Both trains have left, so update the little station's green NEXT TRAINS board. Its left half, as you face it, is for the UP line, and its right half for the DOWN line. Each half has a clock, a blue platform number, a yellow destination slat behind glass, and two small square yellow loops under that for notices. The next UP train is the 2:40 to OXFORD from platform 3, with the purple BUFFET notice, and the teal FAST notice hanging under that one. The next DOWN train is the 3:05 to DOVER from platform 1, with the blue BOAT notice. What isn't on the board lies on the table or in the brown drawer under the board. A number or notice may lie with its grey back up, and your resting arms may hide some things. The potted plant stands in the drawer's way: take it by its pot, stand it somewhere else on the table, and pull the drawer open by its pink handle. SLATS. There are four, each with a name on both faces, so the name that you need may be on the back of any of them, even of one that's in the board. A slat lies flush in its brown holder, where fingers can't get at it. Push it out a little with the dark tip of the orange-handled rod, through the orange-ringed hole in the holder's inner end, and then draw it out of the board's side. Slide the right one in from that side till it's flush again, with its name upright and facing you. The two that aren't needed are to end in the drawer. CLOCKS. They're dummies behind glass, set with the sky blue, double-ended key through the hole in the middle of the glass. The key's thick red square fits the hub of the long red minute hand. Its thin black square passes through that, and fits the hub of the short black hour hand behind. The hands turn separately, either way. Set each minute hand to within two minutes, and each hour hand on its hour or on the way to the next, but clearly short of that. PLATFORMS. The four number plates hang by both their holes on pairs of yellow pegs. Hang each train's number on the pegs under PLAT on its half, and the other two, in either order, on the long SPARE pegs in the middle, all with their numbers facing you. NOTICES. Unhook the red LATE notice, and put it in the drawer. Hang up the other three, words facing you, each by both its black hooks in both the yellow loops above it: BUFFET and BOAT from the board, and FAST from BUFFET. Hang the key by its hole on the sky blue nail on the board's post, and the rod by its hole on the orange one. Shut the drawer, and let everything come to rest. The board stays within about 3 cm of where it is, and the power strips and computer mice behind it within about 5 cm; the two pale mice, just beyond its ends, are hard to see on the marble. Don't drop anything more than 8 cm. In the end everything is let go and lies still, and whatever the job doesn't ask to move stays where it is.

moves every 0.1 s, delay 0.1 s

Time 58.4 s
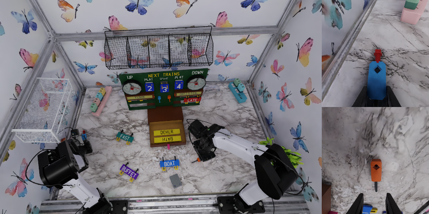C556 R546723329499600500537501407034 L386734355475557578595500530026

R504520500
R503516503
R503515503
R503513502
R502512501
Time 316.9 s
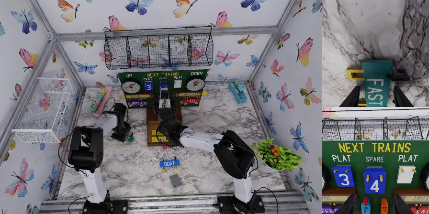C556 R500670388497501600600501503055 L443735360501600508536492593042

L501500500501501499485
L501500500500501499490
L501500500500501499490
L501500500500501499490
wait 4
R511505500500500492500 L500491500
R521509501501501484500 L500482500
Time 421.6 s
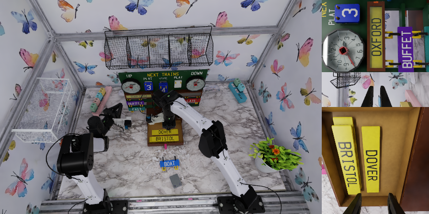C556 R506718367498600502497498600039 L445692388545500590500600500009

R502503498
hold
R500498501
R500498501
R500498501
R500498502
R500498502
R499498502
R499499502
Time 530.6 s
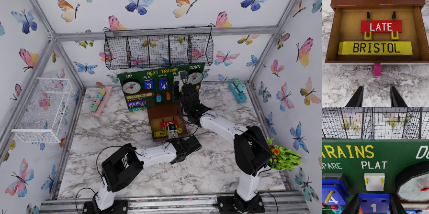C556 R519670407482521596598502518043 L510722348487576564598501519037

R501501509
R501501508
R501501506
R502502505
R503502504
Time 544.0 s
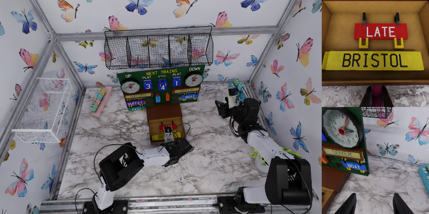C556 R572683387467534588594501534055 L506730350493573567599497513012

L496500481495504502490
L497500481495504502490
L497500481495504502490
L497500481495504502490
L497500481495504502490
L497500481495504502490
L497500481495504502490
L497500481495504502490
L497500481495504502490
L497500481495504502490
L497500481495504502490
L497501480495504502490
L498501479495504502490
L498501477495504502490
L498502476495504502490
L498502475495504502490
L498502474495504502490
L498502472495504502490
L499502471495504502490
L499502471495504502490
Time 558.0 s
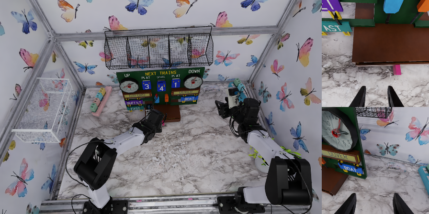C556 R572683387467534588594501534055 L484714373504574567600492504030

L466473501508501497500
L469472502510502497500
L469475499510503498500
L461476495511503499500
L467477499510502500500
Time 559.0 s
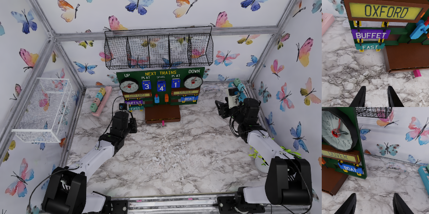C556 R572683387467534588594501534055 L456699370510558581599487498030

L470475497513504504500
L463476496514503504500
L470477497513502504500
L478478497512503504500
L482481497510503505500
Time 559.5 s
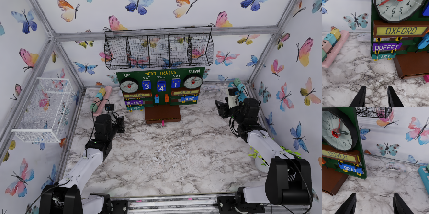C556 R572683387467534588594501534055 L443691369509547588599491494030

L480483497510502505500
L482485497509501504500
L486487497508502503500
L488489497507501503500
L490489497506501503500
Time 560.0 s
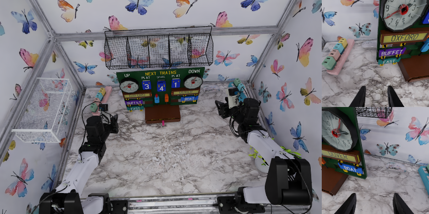C556 R572683387467534588594501534055 L437687369510540591600496491030

L490489496506500502500
L490489497506500502500
L489490496506500502500
L491492497505500502500
L494494497504500501500
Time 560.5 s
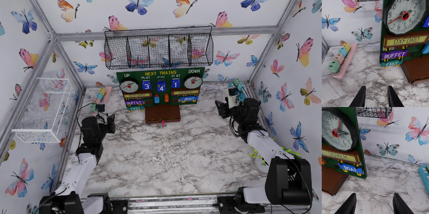C556 R572683387467534588594501534055 L434685369510537592599498490030

L496494497503499501500
L497495497503499501500
L496495497503498501500
L496495497503498501500
L496496498
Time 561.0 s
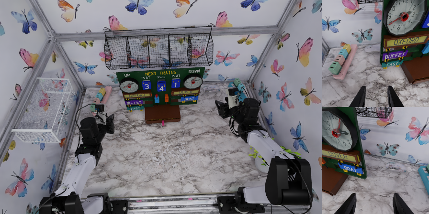C556 R572683387467534588594501534055 L434685368511535593599499489030

L496497499
L497499500
L498500500
hold
hold
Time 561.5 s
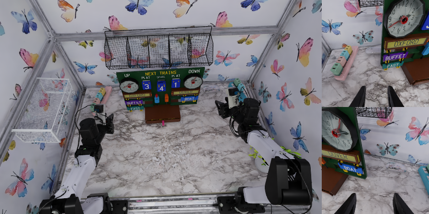C556 R572683387467534588594501534055 L433683368510534594599500490030

hold
hold
hold
hold
hold
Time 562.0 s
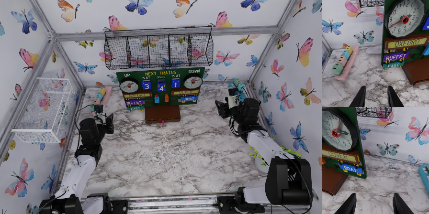C556 R572683387467534588594501534055 L433683368509534594600500490030

hold
hold
hold
hold
hold
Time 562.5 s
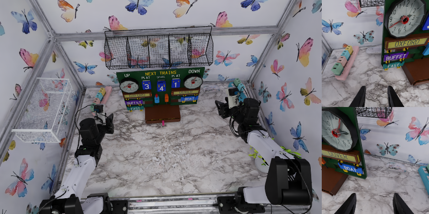C556 R572683387467534588594501534055 L433683368509534594600500490030

hold
hold
hold
hold
hold
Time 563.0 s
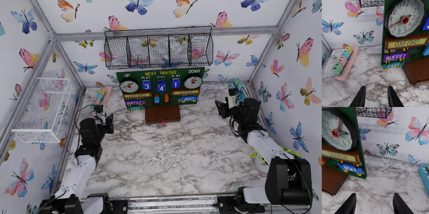C556 R572683387467534588594501534055 L433683368509534594600500490030

done
